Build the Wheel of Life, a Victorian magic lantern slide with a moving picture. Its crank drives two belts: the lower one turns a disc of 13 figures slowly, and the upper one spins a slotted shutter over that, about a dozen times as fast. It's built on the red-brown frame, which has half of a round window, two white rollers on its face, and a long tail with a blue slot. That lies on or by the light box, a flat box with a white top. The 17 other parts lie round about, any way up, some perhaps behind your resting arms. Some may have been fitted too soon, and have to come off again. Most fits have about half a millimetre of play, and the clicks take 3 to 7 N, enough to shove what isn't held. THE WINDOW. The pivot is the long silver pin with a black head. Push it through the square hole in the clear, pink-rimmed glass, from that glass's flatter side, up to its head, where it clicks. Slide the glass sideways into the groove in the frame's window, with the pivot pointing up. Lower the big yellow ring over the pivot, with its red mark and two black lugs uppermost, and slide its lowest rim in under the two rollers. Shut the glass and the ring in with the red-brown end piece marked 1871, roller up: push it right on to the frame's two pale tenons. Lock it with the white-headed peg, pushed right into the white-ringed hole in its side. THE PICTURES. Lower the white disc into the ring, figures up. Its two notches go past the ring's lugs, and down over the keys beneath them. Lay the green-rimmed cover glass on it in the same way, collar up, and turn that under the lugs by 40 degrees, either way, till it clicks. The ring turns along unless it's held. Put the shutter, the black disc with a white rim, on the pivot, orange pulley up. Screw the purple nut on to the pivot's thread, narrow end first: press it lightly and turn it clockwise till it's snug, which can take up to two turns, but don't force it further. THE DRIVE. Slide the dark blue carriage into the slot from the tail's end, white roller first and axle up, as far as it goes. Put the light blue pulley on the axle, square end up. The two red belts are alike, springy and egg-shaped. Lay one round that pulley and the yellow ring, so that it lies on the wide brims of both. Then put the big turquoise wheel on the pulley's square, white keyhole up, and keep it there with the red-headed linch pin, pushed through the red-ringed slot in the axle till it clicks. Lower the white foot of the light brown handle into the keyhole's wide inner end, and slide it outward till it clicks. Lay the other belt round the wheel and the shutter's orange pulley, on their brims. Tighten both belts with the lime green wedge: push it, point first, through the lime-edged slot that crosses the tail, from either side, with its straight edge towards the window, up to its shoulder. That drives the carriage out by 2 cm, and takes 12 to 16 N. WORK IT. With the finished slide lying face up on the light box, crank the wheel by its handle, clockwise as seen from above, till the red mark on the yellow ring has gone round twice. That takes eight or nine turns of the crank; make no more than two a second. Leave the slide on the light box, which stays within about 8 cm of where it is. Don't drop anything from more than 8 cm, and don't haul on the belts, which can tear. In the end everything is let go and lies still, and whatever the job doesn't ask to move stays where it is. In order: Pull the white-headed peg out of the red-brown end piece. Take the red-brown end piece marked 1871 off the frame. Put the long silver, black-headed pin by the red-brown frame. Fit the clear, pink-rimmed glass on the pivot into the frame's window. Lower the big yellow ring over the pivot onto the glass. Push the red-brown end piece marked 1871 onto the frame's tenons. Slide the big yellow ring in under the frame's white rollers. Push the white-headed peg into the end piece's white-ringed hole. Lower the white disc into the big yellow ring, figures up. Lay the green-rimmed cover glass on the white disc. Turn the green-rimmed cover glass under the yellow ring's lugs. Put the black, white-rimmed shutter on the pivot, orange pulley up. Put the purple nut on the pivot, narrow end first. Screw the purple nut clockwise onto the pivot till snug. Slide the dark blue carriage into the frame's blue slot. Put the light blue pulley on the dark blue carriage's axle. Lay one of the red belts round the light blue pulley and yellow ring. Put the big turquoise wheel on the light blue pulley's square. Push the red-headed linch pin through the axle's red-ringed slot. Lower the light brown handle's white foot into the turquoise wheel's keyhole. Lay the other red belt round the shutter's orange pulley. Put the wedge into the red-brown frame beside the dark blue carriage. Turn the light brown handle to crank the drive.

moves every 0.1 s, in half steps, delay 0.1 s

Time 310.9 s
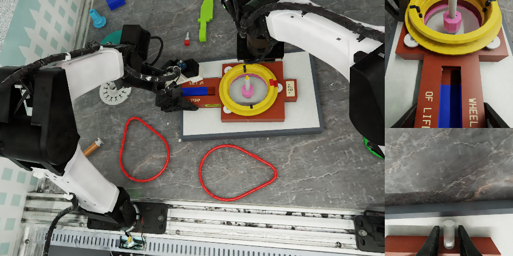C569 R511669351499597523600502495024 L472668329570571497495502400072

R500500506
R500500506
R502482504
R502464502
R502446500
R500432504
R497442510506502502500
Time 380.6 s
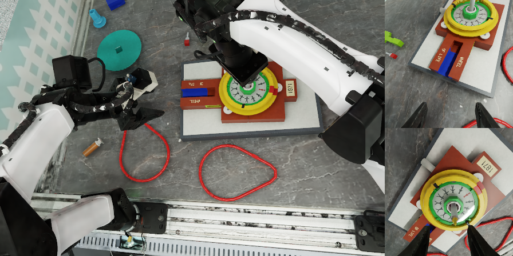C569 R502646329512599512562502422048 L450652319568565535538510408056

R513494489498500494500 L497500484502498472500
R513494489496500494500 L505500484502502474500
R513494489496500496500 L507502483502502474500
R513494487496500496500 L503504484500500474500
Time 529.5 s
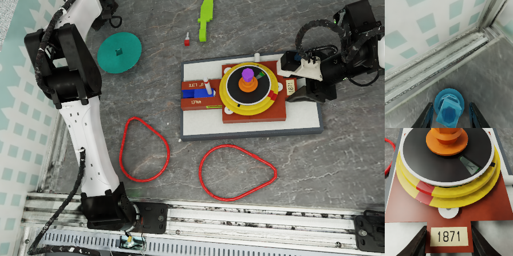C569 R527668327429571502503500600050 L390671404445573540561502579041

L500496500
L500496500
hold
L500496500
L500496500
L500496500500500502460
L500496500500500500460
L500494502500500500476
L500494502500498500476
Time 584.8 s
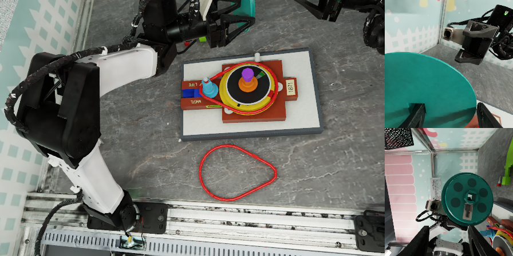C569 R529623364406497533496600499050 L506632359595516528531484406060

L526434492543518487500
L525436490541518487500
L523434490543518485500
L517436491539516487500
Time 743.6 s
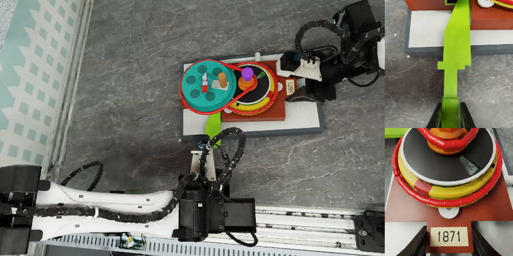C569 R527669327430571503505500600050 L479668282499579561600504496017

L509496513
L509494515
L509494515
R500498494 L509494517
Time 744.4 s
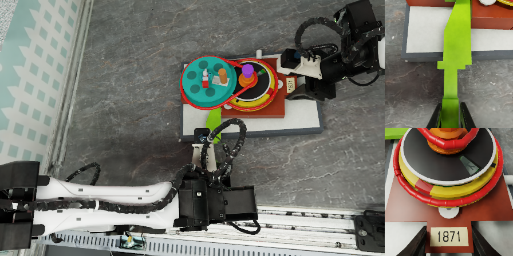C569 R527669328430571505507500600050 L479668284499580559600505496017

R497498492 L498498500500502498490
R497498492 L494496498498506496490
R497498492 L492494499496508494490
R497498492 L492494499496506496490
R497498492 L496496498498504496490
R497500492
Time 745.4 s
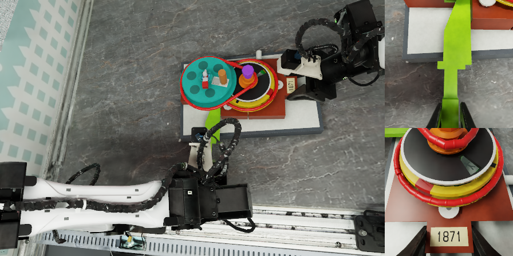C569 R527669328430571504505499600050 L478668284502581558600503493017

R498500496
hold
hold
hold
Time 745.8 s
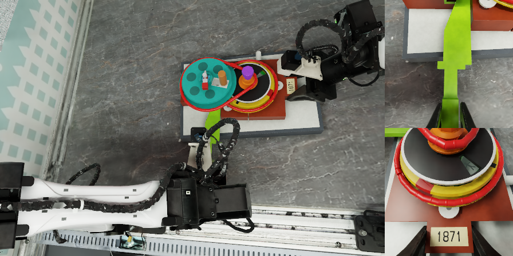C569 R527669327429571504505499600050 L478668284502581558600502493017

hold
L502498506
L505498512500502500490
L503498518
L503498520
L503498518
L503498518
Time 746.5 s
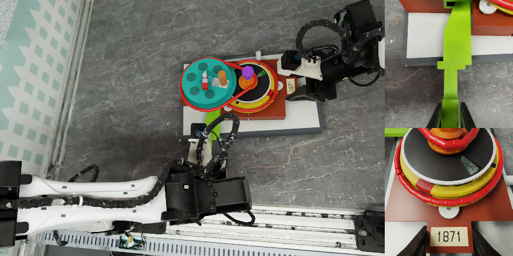C569 R527669327429571504505499600050 L478668286502582558600502493017

L503498518502500500490
L503500518
L503500514
L503500510
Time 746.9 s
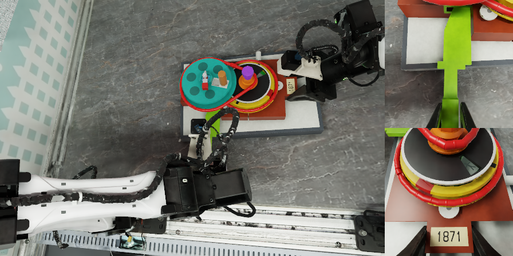C569 R527669327429571504505499600050 L479667289503582558600502493017

L502500506
L502500506
L502500506
L502500504
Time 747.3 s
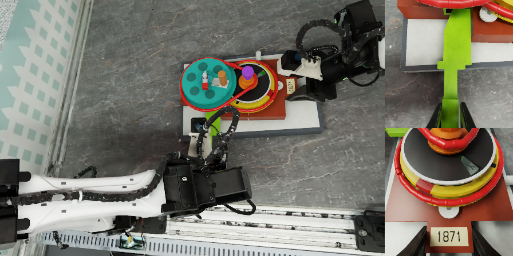C569 R527669327429571504505499600050 L479667289503582558600502493017

L502500504
L502500504
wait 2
L505498508
L505498512502502502490
L505498516
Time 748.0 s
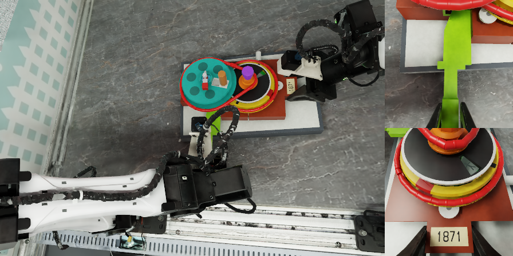C569 R527669327429571504505499600050 L479668289503581558600502493017

L503498520
L504498524
L504496528
L504496530504500500490
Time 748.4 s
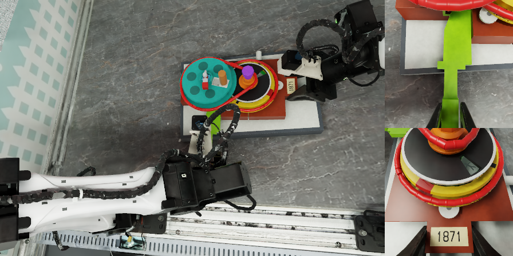C569 R527669328429570504505499600050 L479668290503582557600502492017

R498500496 L504496532
R498500496 L506496534506498500490
R496500494 L506494536506496500490
R495500492 L506494534506496498490
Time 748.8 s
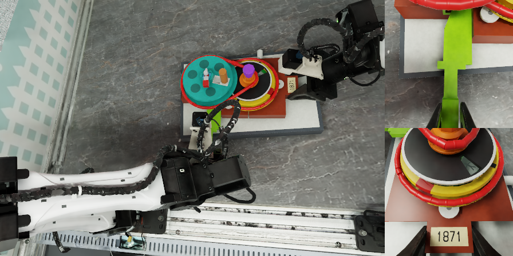C569 R528669328429570505506499600050 L479668292503583556600503491017

R495500492 L506494530508496497490
R493500490 L506494528508496497490
R493500490 L506494528508494497490
R493500490 L506494528508494497490
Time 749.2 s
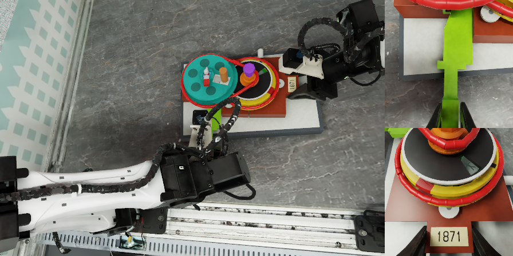C569 R528669329429570506507499600050 L479668292503583555600502491017

R493500490 L506494528508494497490
R493500488 L506494528508494497490
R493500490 L506494528508494497490
R492506476494492500490 L505488522508496497490
R494512464490488501490 L505484518508496495490
R493512460490488501490 L505482522508496495490
R491514457488486501490 L508480524510496495490
R491514455488486501490 L506480530510496495490
R491514455488486501490 L508480536510494495490
R491514453488486501490 L509480541512494495490
R491514453488486501490 L509480545512494495490
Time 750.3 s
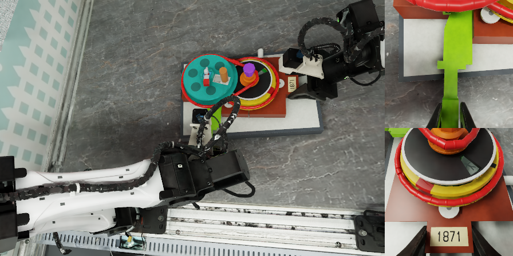C569 R528669329429570506507499600050 L479668293504584555600502490017

R491514451488486501490 L509478545514494495490
R491516451486484501490 L511478545514494495490
R490516449486484501490 L511478545514492495490
R490516449486484501490 L511478547514492493490
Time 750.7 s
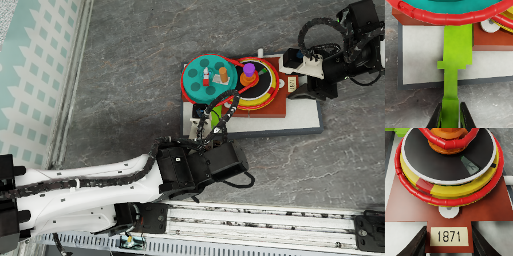C569 R528669329429570506507499600050 L479668296504584554599502490017

R490516447486484501490 L511476549514492493490
R490516447486484501490 L514476553516492493490
R490516445486484501490 L514476551516490493490
R490516445486484501490 L514474551516490493490
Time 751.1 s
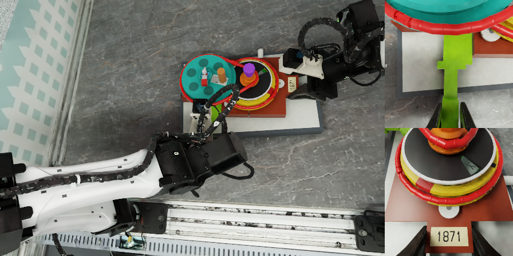C569 R528669328429570506507499600050 L479668298504584554599502489017

R490516443484484501490 L514474553516490493490
R490518443484482501490 L514474555516490493490
R490516443484482501490 L513474549518490493490
R490516441484482501490 L513474549518490493490
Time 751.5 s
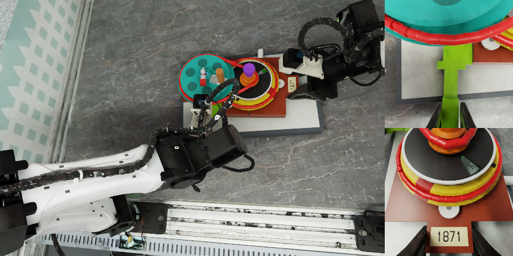C569 R528669328429570506507499600050 L479667301504584554599502490017

R488518441484482501490 L513472549518490493490
R488518441484482501490 L513472549518490493490
R488516441484482501490 L513472547518490493490
R490516441484482501490 L513472543518490493490
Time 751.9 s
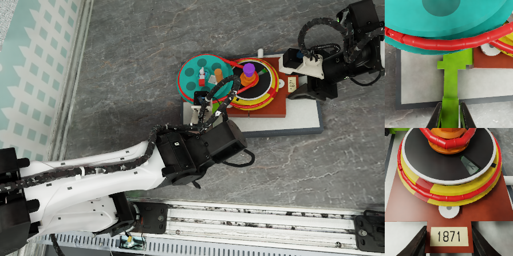C569 R528669328429570506507499600050 L480667302504584554599502490017

R488518441484482501490 L513472541518490493490
R490518441484482501490 L513472539518490493490
R490518441484482501490 L513472539518490493490
R488518441484482501490 L513472539518490493490
R488516441484482501490 L513472539518490493490
R488516441484482501490 L513472539518490493490
R490518441484482501490 L513472539518490493490
R490518441484482501490 L513472539518490493490
R488518437484482501490 L515464545521488491490
R488518435482480501490 L518456553525486488490
R485518423480476503490 L521446567531484486490
R480518411476474504490 L524438581535480482490
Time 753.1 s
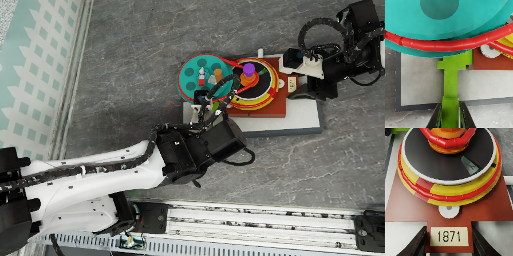C569 R528669328429570506507499600050 L480667302504584554599502490017

R477518401474470506490 L524428593541478479490
R477518391472468506490 L527420600545476479490
R476518387470468506490 L525414599547476479490
R476518381468466506490 L527408606549476477490
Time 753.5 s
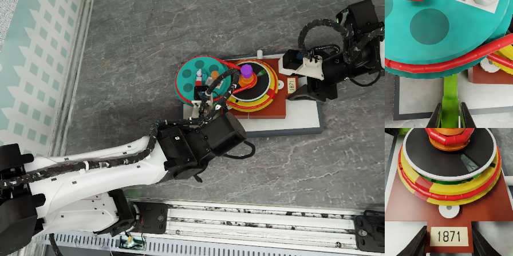C569 R528669328429570505506499600050 L480667306504583556600501491017

R476518381468466506490 L527408602548476475490
R474516380468466508490 L527404604550474475490
R476516379466466506490 L527402602548474475490
R476516381466466506490 L527402602550474475490
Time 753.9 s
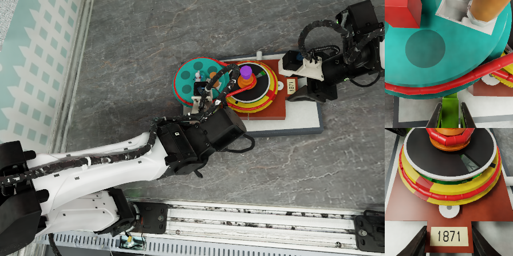C569 R528669327428570504505499600050 L480667308504582557600501492018

R476516383468466506490 L529400606550474475490
R476516381466466506490 L529400606550474475490
R476516381466466506490 L529400606550474473490
R476516381466466506490 L529400604550474473490
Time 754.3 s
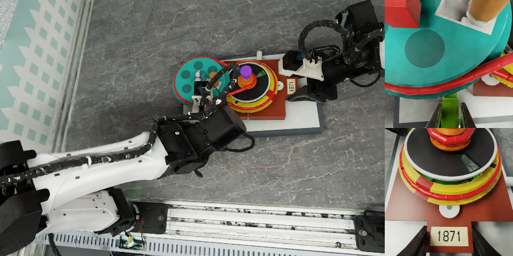C569 R528669327428570504505499600050 L480667308504582556600501491017

R476516381466466506490 L529400604550474473490
R476516381466466506490 L529400604550474473490
R476516381466466506490 L529400604550474473490
R476516381466466506490 L529400604550474473490
R476516381468466506490 L529400604550474473490
R476516381466466506490 L529400604550474473490
R476518381466466506490 L529400604550474473490
R476516381466466506490 L529400604550474473490
R476516381466466506490 L529400604550474473490
R476516381466466506490 L529400604550474473490
R500500500500500500490 L500500500500500500490
hold
R498500498 L500498502
R498500496 L500496500
R498500496 L500494500
R498500496 L498494500
R498502496 L505484514510496495490
R498500496 L513464541521490489490
R498500496 L518452557529486484490
R498500496 L518452555529486484490
R498500496 L518452555527488484490
R498500496 L518454555527488484490
R498500496 L518452555527486484490
R498500496 L518452555527486484490
R498502496 L518452553527486484490
R498500496 L518454553527486484490
R498502496 L518452555529486484490
R498502496 L518452555527486484490
R498500496 L515462541521490487490
R498500496 L512470533517492491490
R498500496 L510476525514494493490
R498500496 L510476525514494493490
R498500496 L507480520512496493490
R498500496 L507484516510496495490
R498502496 L505488510506496496490
R498500496 L504492506504498498490
R498502496 L502496502
R498500496 L500498498500500498490
R498500496
R498500496
R498500496
R498500496
R498500496
R498500496
R498500496
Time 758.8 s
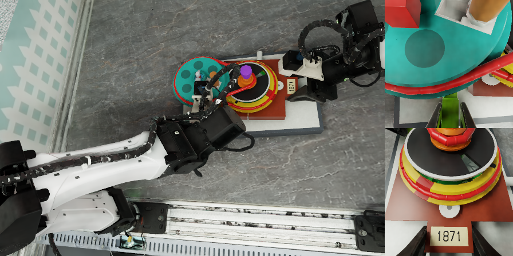C569 R528669327428570504505499600050 L480667308504582557600501491017

R498500496
R498502496
R494498496500500502490
R490494495500504504490
R486492495500506506490
R488492497500506504490
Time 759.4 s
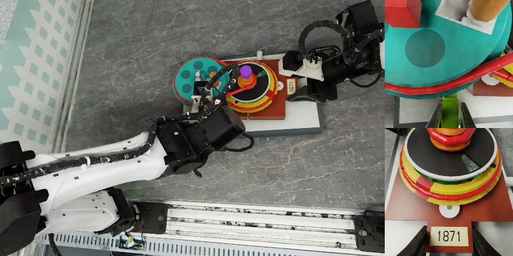C569 R527669327428569505505499600050 L480667308505582556600501490017

R488492499
R488492501
R488492501
R488492501
R488492501
R488492501
R488492501
R488492501
R486490501500504504490
R484490499498506506490
R484488501498506506490
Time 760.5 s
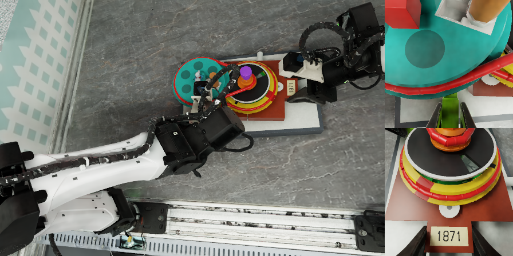C569 R527669326428569505506499600050 L480667308505583556600501490017

R484488503498506506490
R484488503498506506490
R484488503498506506490
R484488503498506506490
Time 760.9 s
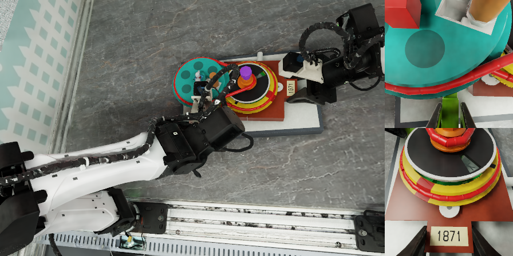C569 R527669326427569506507499600050 L480667308505583556600501490017

R486488503498504506490
R488490503500504504490
R492492503
R496496502500502502490
R498498500500502500490
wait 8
L502500500500498500514
L502500500500498500512
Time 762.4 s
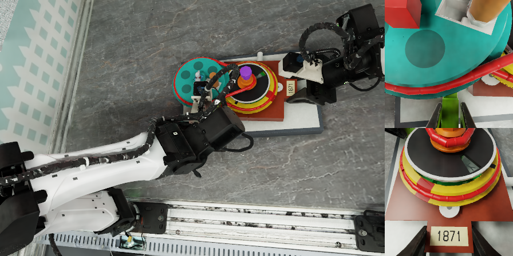C569 R527669326427569506507499600050 L480667308505583556600501491018

L502500500500500500510
L498504498498504506500
L496506496499506508500
L496506496498506506500
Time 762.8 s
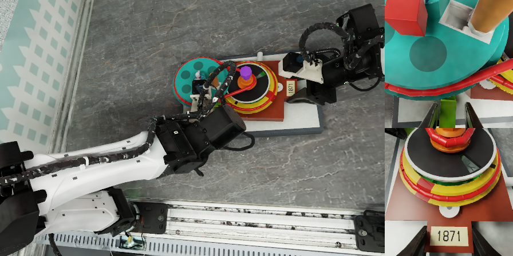C569 R527669326427569506507499600050 L480666309505582557600499494029

L493492486498506506500
L491478479498504506500
L492464470
L496450468
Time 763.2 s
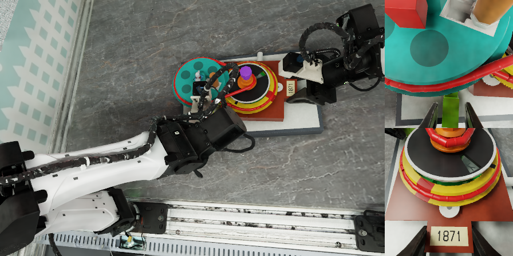C569 R527669326427569506507499600050 L480665307503583556600502492029

L495460478
L489480485
L485494491
L489496493
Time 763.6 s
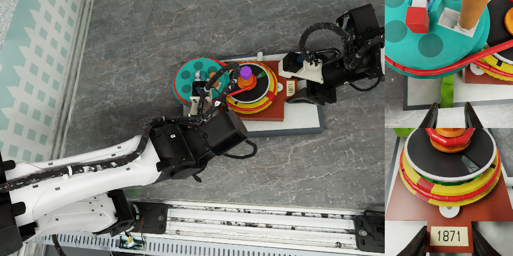C569 R527669326427569506507499600050 L480661305503582556600501492029

L494496494
L496494494
L498494496
L500494496
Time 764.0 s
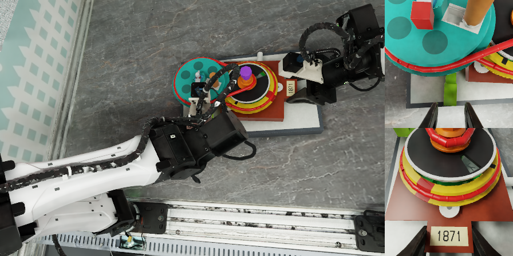C569 R527669326427569506507499600050 L479661304503583556600502492029

hold
hold
hold
hold
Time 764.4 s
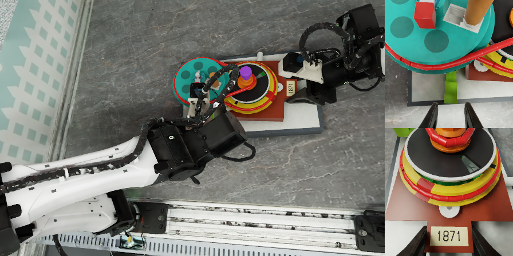C569 R527669326427569506507499600050 L479660304503583556600502492029

L505476508498516500500
L507454514496530502500
L514434533498542496500
L519430549500550494500
L519444549504554496500
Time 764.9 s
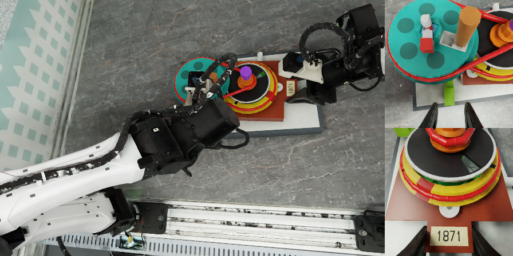C569 R527669326427569506507499600050 L479651309511581557598500482029

L525450546508558493500
L531450542514558493505
L535444546519556491505
L539438545525556488500
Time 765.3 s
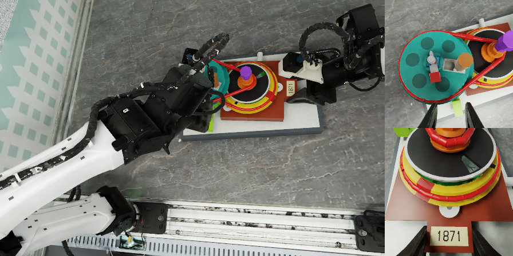C569 R527669326427568506507499600050 L478645316522580556593501462033

L539436547529556488500
L538448533523546488500
L538460522519534489500
L537470510513524489500
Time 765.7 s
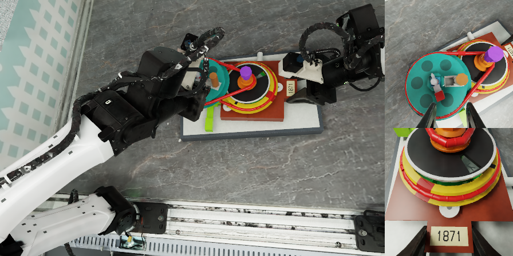C569 R527669326427568506507499600050 L479640321532575558585504447033

L531474508511518489500
L527476508509514489500
L525476508507510487500
L523480508507508489500
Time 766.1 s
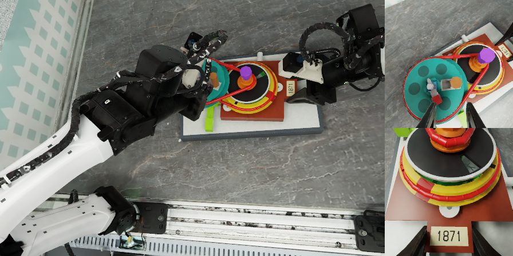C569 R527669326427568506507499600050 L481639321536574557582504443033

L517484507505506492500
L510488505504502494500
L504494502
hold
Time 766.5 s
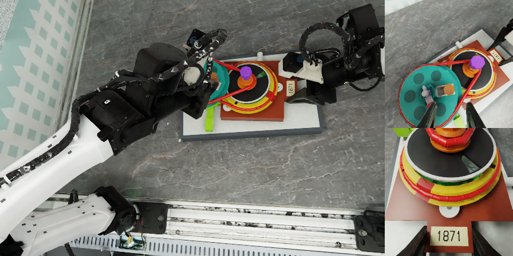C569 R527669326427568506507499600050 L483637322541571558580503440033

hold
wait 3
L503510510
L509518517
L512524523
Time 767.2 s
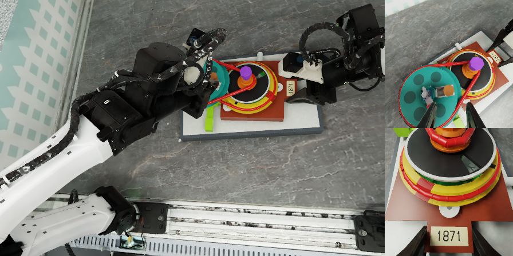C569 R527669326427568506507499600050 L484637323541570559580502441033

L511528521
L511526517
L509524515
L509526513
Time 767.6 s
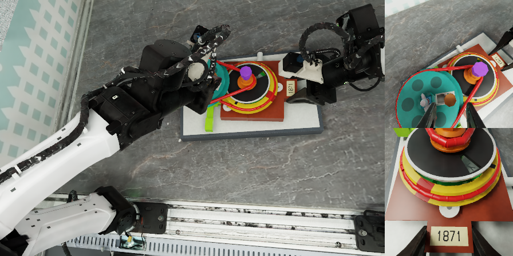C569 R527669326427568506507499600050 L485639325541570559581502441033

L509528513
L509532511
L507530510
L502526506
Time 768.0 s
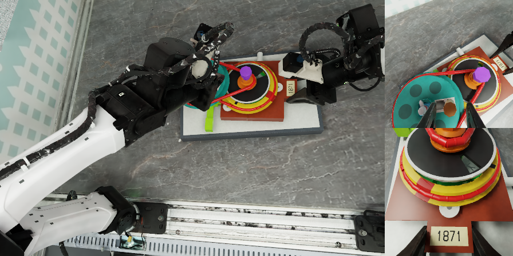C569 R527669326427568506507499600050 L487640327541569559581502441033

L500522502
L500522500496502504500
L500524498494502504500
L500524498494502504500
